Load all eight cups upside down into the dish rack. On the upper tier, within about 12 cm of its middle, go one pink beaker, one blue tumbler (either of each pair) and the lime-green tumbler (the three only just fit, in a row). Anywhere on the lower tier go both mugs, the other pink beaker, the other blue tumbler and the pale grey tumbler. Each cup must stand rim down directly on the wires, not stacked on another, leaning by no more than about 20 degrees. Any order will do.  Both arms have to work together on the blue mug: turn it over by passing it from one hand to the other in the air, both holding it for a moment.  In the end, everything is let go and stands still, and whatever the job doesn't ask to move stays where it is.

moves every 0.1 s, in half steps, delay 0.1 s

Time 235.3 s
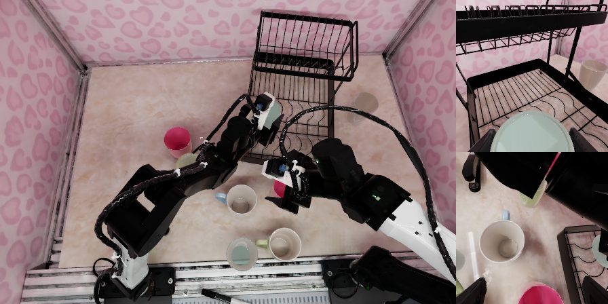C567 R527667302432568526525488596091 L530672356560519578580498439065

L499452512520496492490
L499454512519496492490
L498456510516498492490
L499462507514498493490
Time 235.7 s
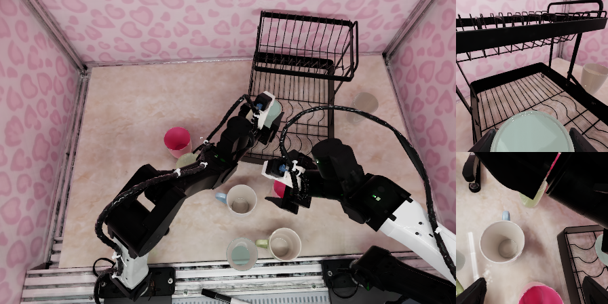C567 R527667302432568526525488596091 L529670357559515579580500440065

L501470506511500494490
L500478504507500496490
L500488504
L500492504
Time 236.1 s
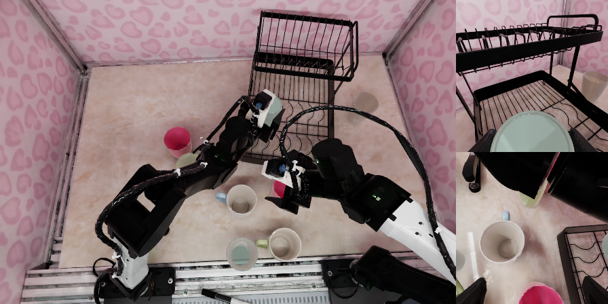C567 R527667302432568526525488596091 L529667357559511580580501440065

L501494502
L503496501
L503496501
L501496502
hold
